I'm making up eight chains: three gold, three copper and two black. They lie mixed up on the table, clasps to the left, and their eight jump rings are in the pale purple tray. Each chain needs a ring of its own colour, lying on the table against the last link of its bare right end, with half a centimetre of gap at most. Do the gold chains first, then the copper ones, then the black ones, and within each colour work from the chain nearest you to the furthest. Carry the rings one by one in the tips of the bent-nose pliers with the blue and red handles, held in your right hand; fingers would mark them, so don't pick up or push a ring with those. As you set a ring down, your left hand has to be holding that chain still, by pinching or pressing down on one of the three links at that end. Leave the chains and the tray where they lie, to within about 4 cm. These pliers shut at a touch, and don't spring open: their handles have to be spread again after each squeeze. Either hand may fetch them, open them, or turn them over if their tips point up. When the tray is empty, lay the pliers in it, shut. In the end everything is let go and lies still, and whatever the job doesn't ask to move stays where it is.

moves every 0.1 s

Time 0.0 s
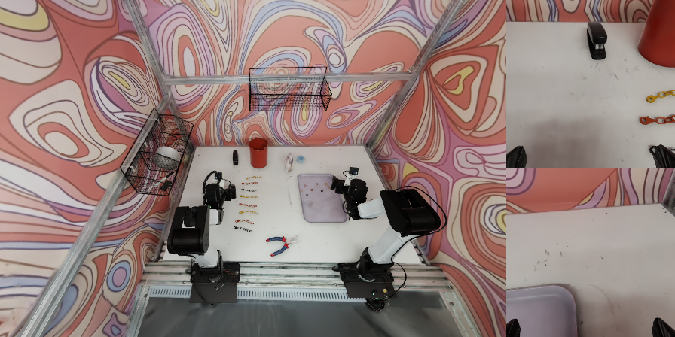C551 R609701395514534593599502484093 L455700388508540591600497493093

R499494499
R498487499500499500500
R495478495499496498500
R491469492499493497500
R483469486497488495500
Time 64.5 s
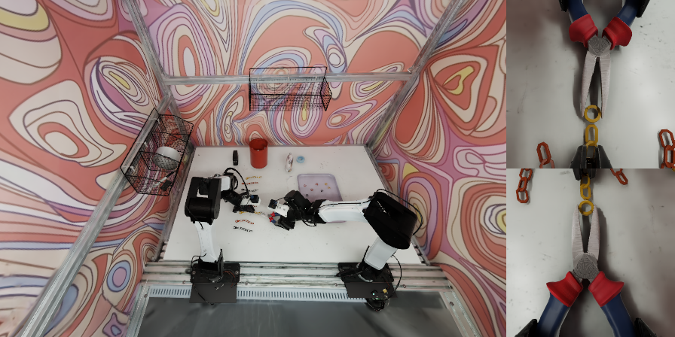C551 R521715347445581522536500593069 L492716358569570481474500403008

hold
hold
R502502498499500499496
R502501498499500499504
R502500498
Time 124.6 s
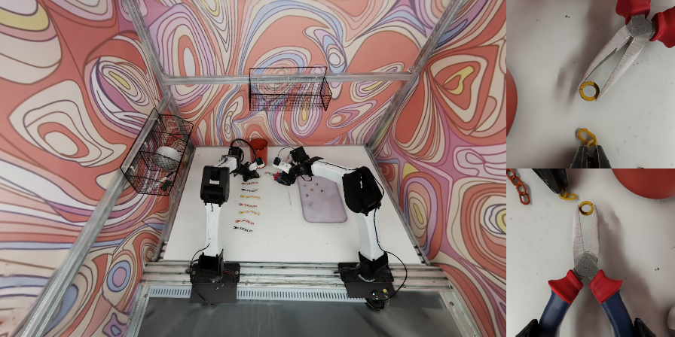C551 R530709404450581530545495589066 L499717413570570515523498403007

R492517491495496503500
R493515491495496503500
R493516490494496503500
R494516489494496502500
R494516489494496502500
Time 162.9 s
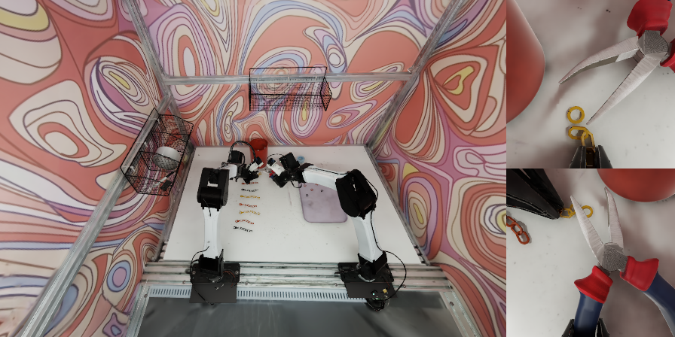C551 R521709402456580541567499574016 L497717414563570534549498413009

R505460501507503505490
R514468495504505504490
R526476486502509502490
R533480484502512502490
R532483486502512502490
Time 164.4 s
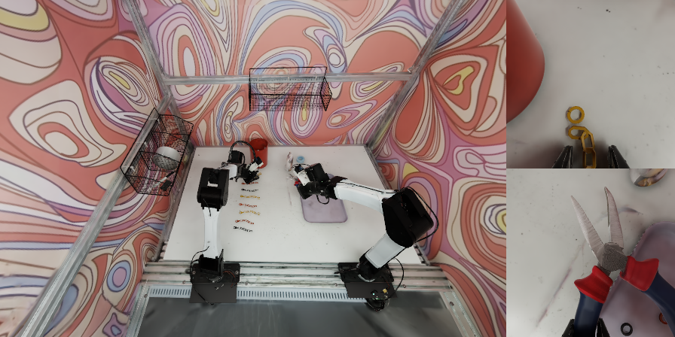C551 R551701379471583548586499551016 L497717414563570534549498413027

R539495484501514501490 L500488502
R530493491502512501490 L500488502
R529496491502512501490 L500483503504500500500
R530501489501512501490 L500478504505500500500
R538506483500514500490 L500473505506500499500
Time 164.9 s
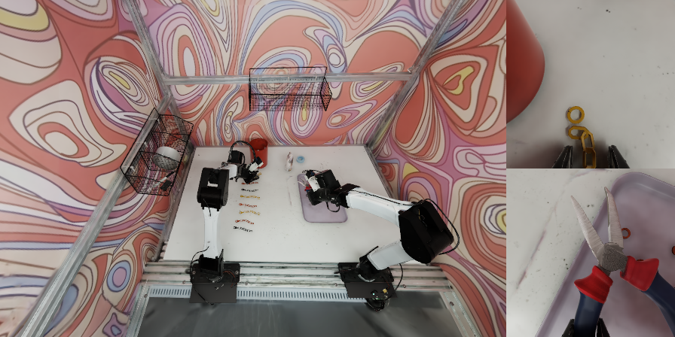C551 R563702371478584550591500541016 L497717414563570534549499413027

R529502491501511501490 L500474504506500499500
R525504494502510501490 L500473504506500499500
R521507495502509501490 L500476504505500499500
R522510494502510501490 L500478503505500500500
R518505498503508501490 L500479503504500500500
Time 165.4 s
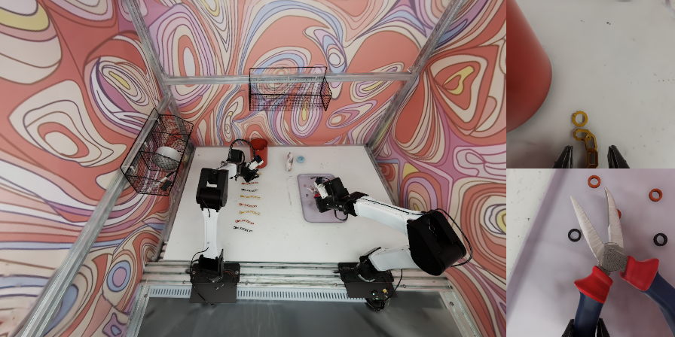C551 R573708364484587547595499532016 L497714414563569536549501413027

R513502504505507502490 L500480503504500500500
R509501507506506502490 L500481503504500500500
R508502507506506502490 L500481503504500500500
R507502508506505502490 L500481503504500500500
R507501508506505502490 L500481503504500500500
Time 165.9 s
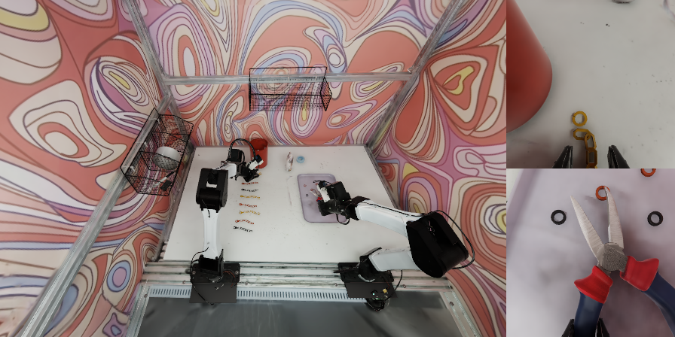C551 R576712362486587548596499529016 L497712414563569536549501413027

R505498510506505502490 L500483504504500500500
R504499510505504501490 L500490503503500500500
R504500510505504501490 L500497502
R504502509505504501490
R504502508504504501490 L500502500
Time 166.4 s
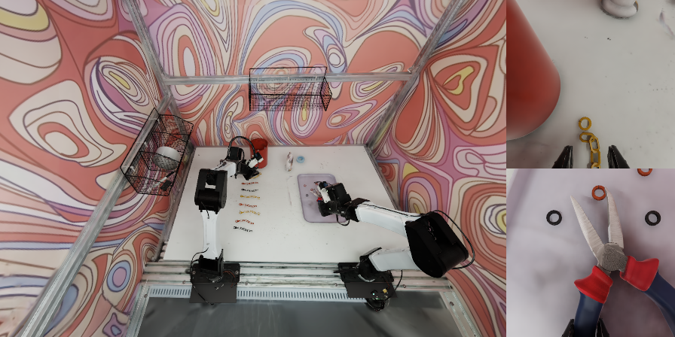C551 R576713362486586550596499528016 L497708415563567538549503413027

R504501508503504501490
R504499508503504501490
R504500508503504501490 L500502500
R504499508503503501490
R503500506503503500490
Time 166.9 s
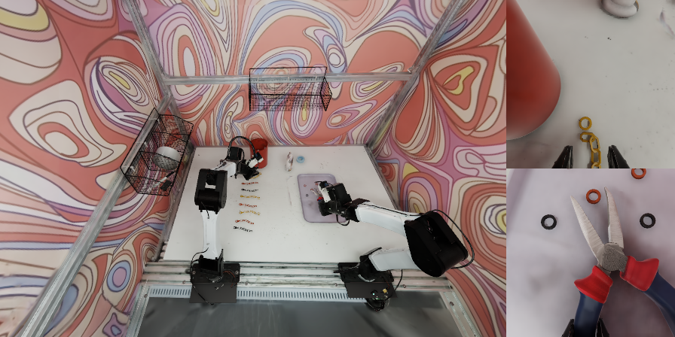C551 R577713363486585551597500526016 L497708415563567538549504413027

R502500504
R501500502
hold
hold
hold
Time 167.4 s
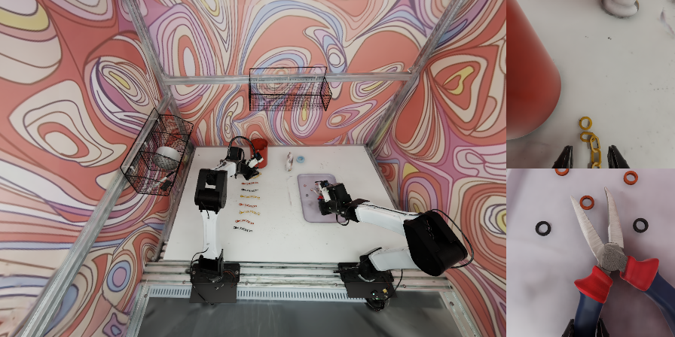C551 R577713364488584553597499524016 L497708415563568538549504413027

hold
R499503499498500500504 L499497496500501500500
R500506499 L498494492500502500500
R500507499497500500500 L496493479499506500500
R499507500 L494493466498510500500
R498505500 L492494454497513500500
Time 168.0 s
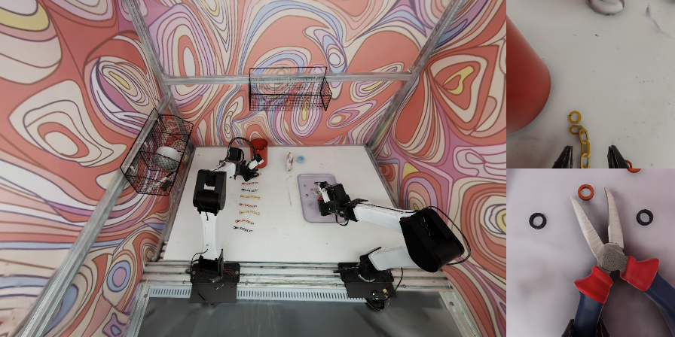C551 R578715364489585551597499524016 L497707410564568535544506410027

R498503501 L492496449497516499500
R498502500 L491499453497514499500
R498500500 L489500452496515498500
L490500449496515498500
L491499449496515498500
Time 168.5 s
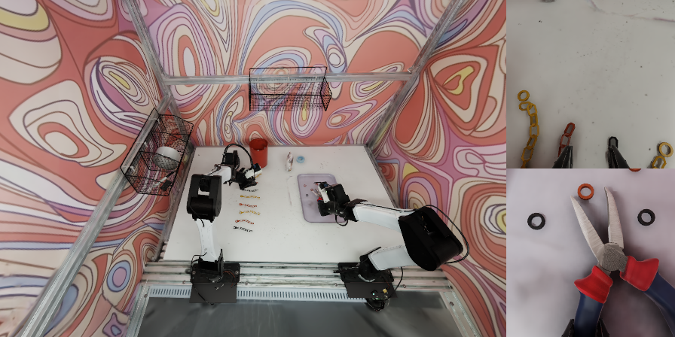C551 R577716364488585551597499524016 L494706394568570523527506404027

L491498447496516498500
R499500500 L491498446496516498500
L491499446495516497500
L491499444494516497500
L492499444494516497500
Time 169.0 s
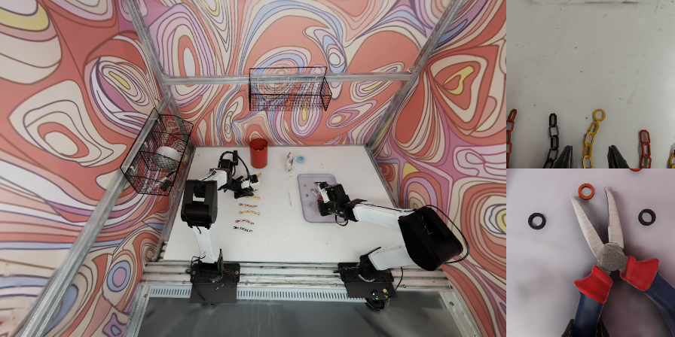C551 R577716364488585551597499524016 L491706378570571510508506400027

L492499444494515497500
L492499443493515497500
L492498442493515497500
L492498443493515497500
R500500500500500500520 L495498456493510497500
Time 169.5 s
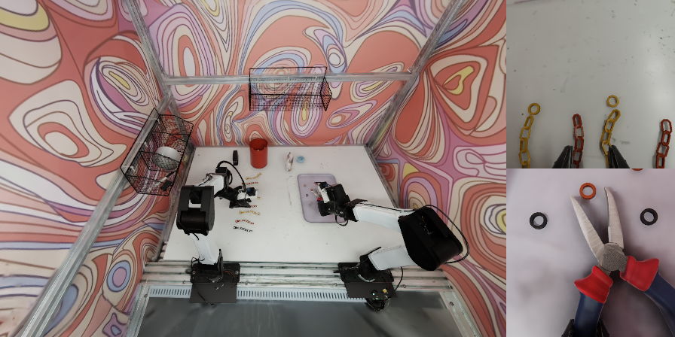C551 R577716364487585551597500524019 L488706362569572496489505401027

R500500500500500500520 L497497471493506497500
R500500499500500499513 L498498481493502497500
R501501498 L499498485493500497500
R501502498 L499498486493499497500
R501502498 L499498487493498497500
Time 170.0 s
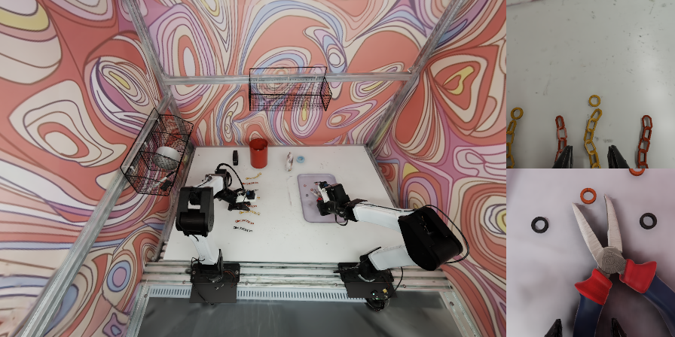C551 R577715364487585552597500524034 L487706358569572492484504401027

R500488500501500500507 L497502474493503497500
R500474502504500501507 L495507463495508498500
R500465503504500501522 L495512463496510499500
R499462503504500501519 L496515469498509499500
R504476502501495500540 L497514482500506500500
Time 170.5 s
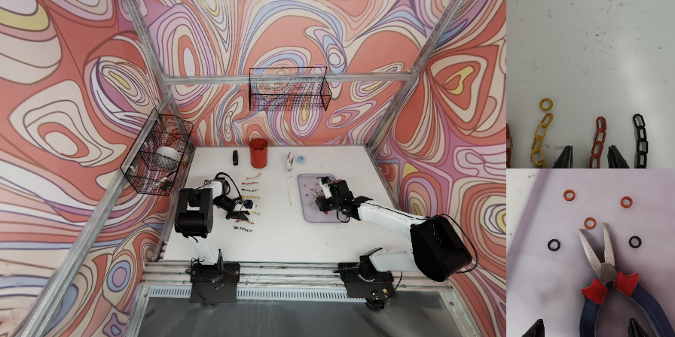C551 R576705366485581556597501524067 L486710347570570482477498403027

R510492500499490498533 L498513490500504500500
R513500499498486498517 L498509498
R509500500499483499500 L498507501
R504499501499481500500 L498507500
R502498502500480500500 L499507499
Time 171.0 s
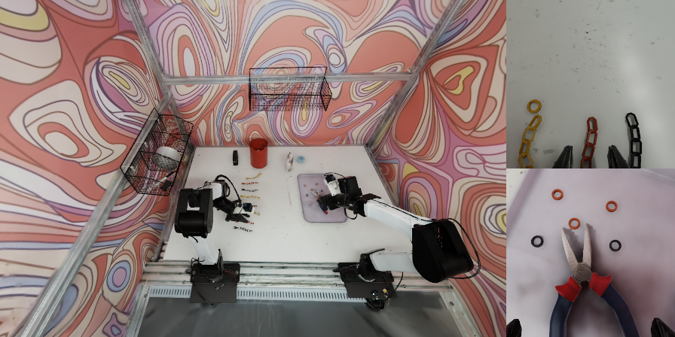C551 R583705368481582554594499535091 L486711345570569482474501403027

R500498502500480500500 L499507499
R500498503500480501500 L499506498
R496500500500486501500 L499504498
R493502497499491501500 L499502499
R491507496499494501500
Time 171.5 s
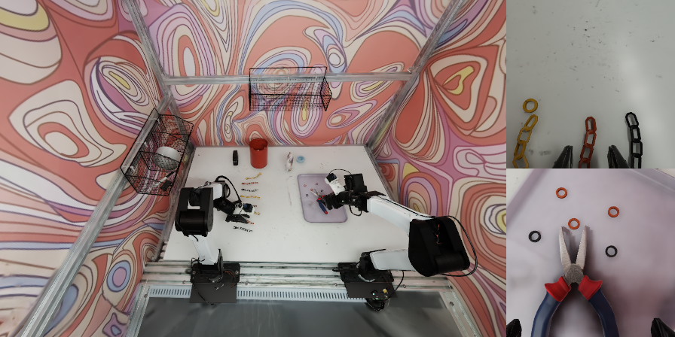C551 R585705370475582551589498546091 L486712345570569481474500403027

R492512496499496501500
R492518496499496502500
R493520495499496502500
R493518497500496502500
R493513499501496502500
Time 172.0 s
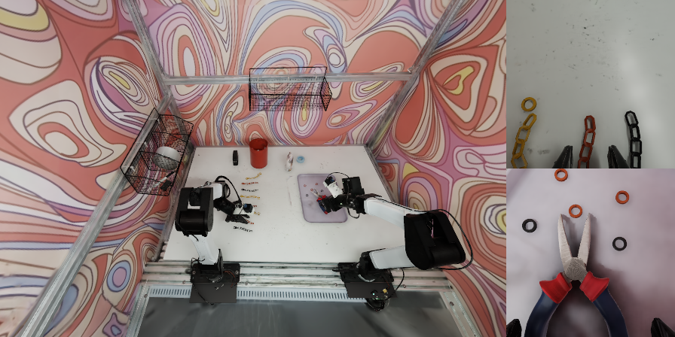C551 R585711369475583549588499547091 L485713345569570481474499403027

R493510500502497502500
R494508499501497501500
R494508498501497501500
R494510497500497501500
R495512496500497501500
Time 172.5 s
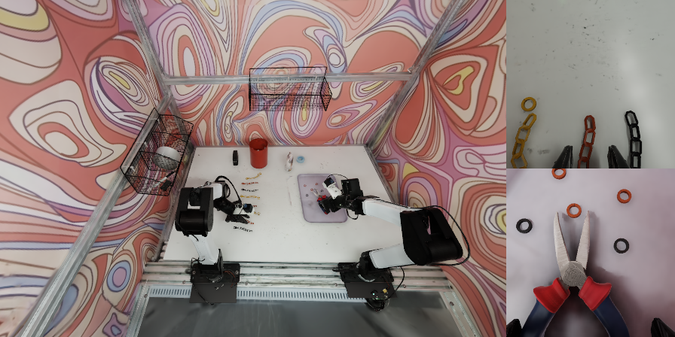C551 R585714369474582551588499547091 L485713345569570481474499403027

R495510496499497501500
R495506496500497501500
R495503497500497501500
R495503496500497501500
R495503496500497501500
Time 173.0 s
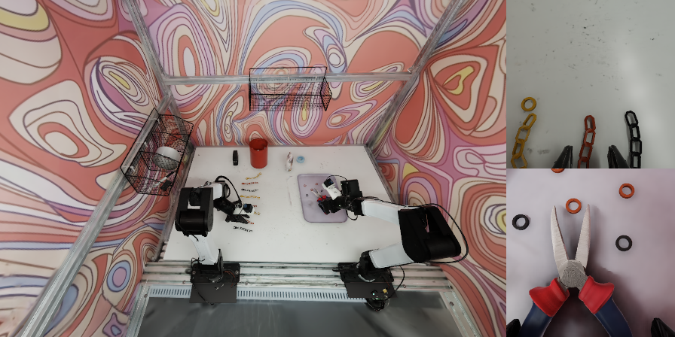C551 R585715369474582551588499547091 L485713345569570481474499403027

R495503496500497501500
R495502496500497501500
R496501498
R497500499
hold
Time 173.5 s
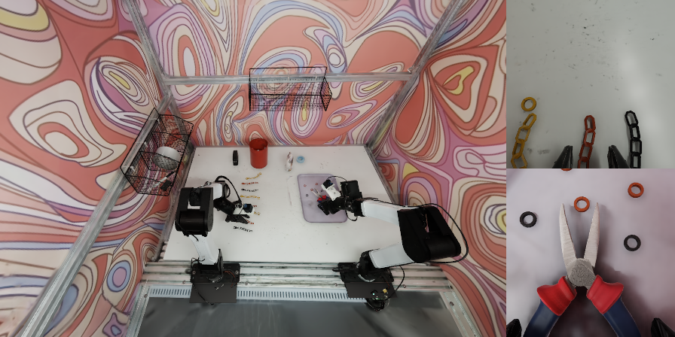C551 R584715369473582550587499549091 L485713345569570481474499403027

hold
hold
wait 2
R499497499499500500494 L503503500
R498494499499500500494 L507506499
R499494499499500500489 L507508499
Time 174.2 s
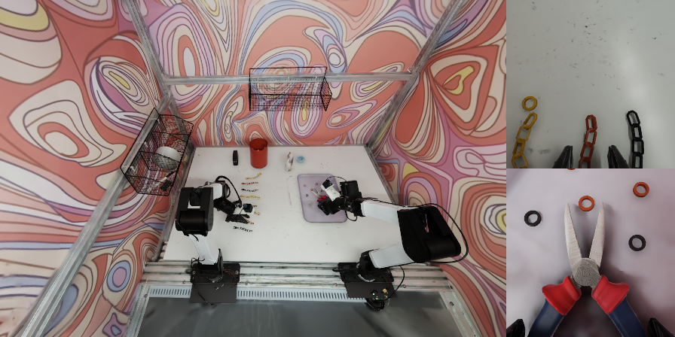C551 R583716368472582549587500550084 L486713345569570481474499403027

R500493500500501500489 L506510499
R500492502501501500490 L505508499
R500492503501501500495 L504505500
R500492503 L504503499
R501492503 L504502498
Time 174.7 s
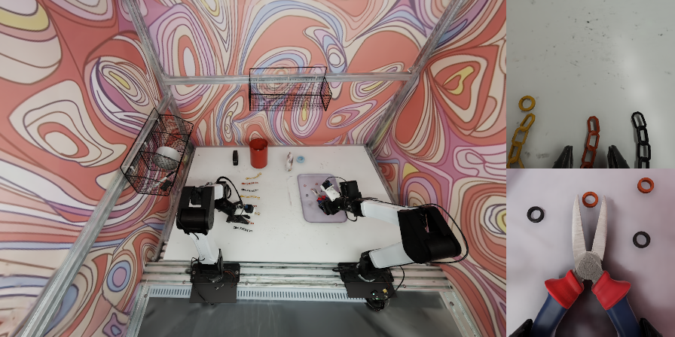C551 R583716367472583548586500550073 L486715345569570481475499403027

R501492503 L504501498
R501494503 L503501497
R501497502 L503501498
hold
R501500501500501500494
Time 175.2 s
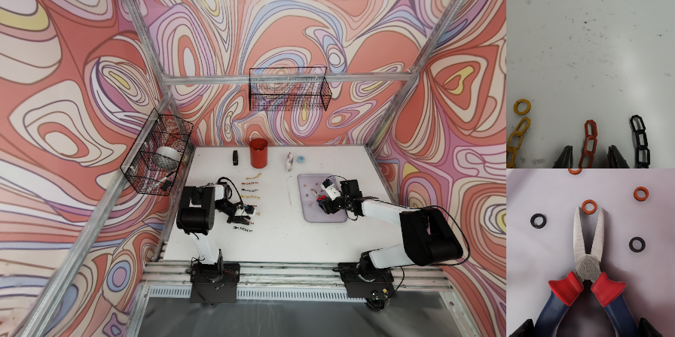C551 R583714368472582549586500550072 L487716345569570481474499403027

R501500501500501500494
R501500501500501500489 L501500500
R501500501500501500489 L501501500
R501500501500501500489 L501502500
R501500501500500500494 L501503500
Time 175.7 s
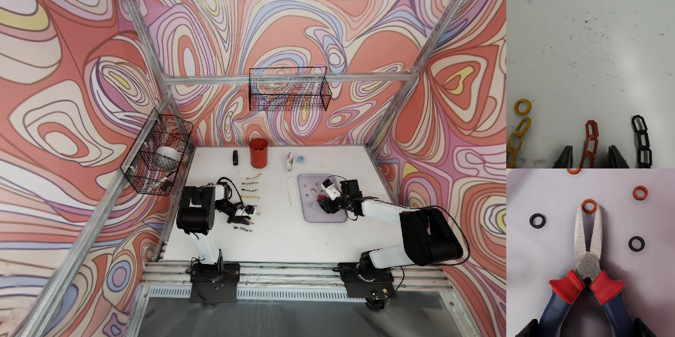C551 R583714368472583549587500550066 L487716345569570481474499403027

R501496501500500500494 L500503500
R501492501501500500494 L500502500
R500488501501500500504 L501501500
R500486502 L501501500
R499484504
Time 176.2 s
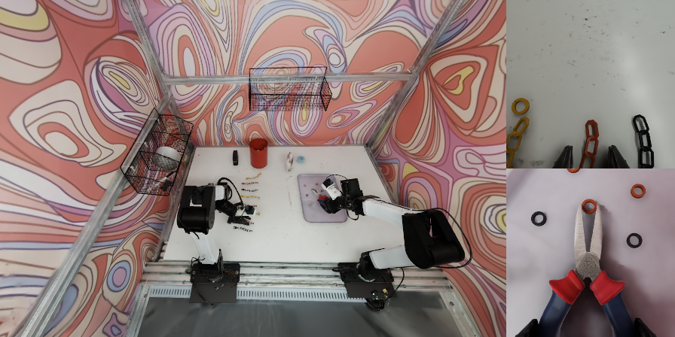C551 R583712367473583548587500549066 L487717345569570481474499403027

R499484504
R499485503
R499486503 L500500500
R499488503
R499490503
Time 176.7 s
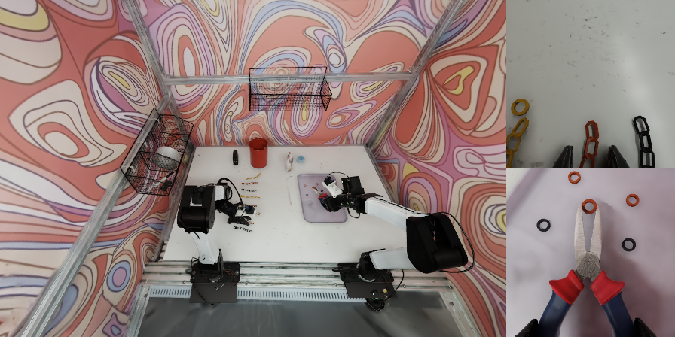C551 R583709367473584548587500549066 L487717345569570481474499403027

R499492503
R499493504
R498493505503500501500
R498492506503500501500
R498493505503500501500
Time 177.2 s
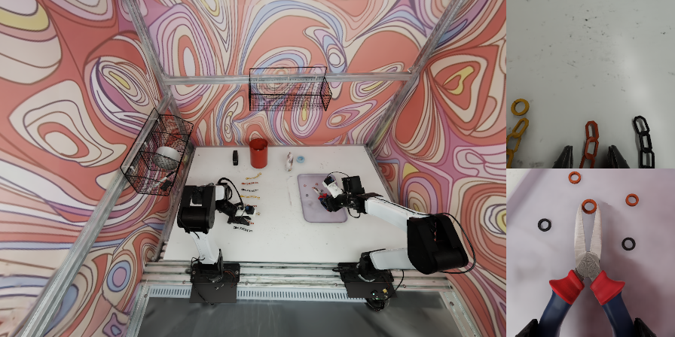C551 R583708367473584548587500549066 L487717345569570481474499403027

R499495504
R499497502
R499499502
hold
hold
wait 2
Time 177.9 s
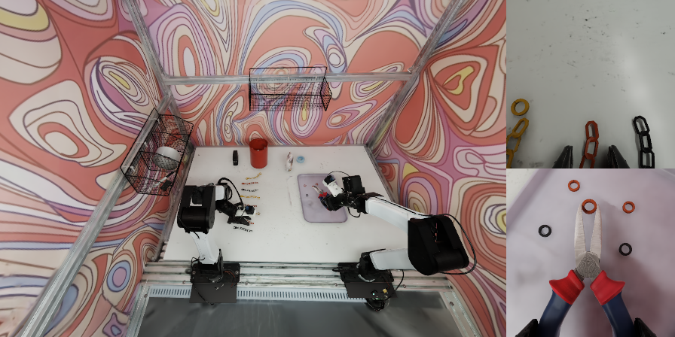C551 R583707368473583549587499549066 L487717345569570481474499403027

hold
hold
hold
hold
R497495498500499500500 L500500500500500500494
R495489497500498500500 L500500500500500500494
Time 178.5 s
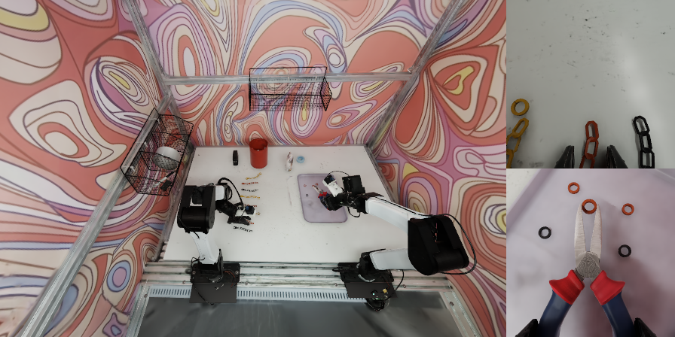C551 R583706368473582550587499549066 L487717345569570481474499403023

R484483491500494500500
R475479485499491500500
R467486478498488500500
R465494473497487500500
R468501473496488499500
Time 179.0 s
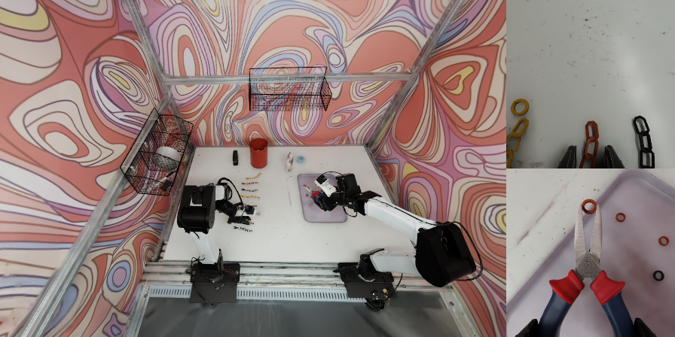C551 R570699364464580548578499562066 L487717345569570481474499403021

R467504473496488499500
R467504474496488498500
R466504474497488498500
R479504483498493498500
R480504485498494498500
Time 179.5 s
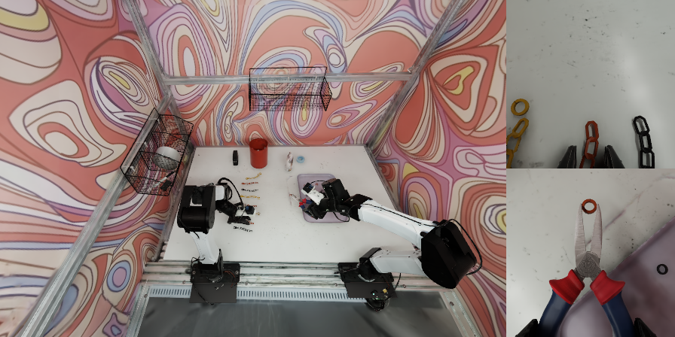C551 R556699355455581539566500575066 L487717345569570481474499403021

R476504485499493498500
R467504481499489498500
R463504480500488498500 L500500500500500500494
R464504483500488498500 L500500500500500500494
R463504484501488499500 L500500500500500500490
